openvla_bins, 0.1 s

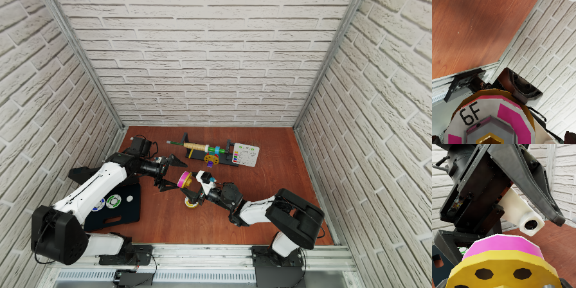R -109 152 726, -90 -39 20, 43 -67 61, 76. L -143 127 727, 89 29 34, 38 -89 -24, 93. Camera 881, 0 -63 -78

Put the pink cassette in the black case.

128 128 128 128 128 128 188 130 130 128 127 128 129 255
